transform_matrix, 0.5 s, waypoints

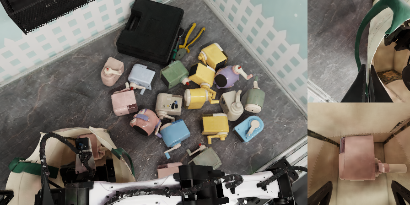R 334 111 65, 58 -19 -79, -40 -91 -7, 94. L 340 292 197, 16 -46 -87, -49 -81 34, 3. Camera 160 1 820, 29 -18 -94, -53 -85 0
right matrix: 0.709 -0.398 0.582 0.334 -0.354 -0.915 -0.194 0.111 0.610 -0.068 -0.790 0.065; gripper: 0.094
left matrix: 0.859 -0.486 0.162 0.340 -0.369 -0.805 -0.464 0.292 0.356 0.339 -0.871 0.197; gripper: 0.003

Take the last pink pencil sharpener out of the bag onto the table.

right matrix: 0.708 -0.395 0.586 0.360 -0.346 -0.917 -0.200 0.102 0.616 -0.061 -0.785 0.031; gripper: 0.095
left matrix: 0.859 -0.486 0.162 0.340 -0.368 -0.805 -0.466 0.292 0.357 0.340 -0.870 0.197; gripper: 0.000
